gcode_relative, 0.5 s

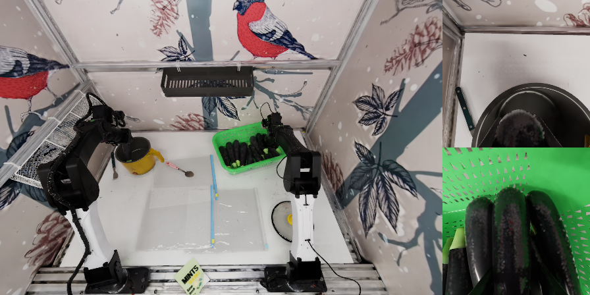R 593 -291 53, 49 5 -87, 13 -99 1, 45. L 547 400 154, 55 0 -84, 2 -100 1, 36. Camera -52 -58 795, 64 0 -77, -1 -100 -1

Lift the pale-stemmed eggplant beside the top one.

T1 G91 G1 X0.4 Y-0.3 Z0.0 A0.2 B-0.1 C-0.1 S33.4
T2 G91 G1 X0.0 Y-0.3 Z0.5 A0.0 B0.0 C0.0 S33.1
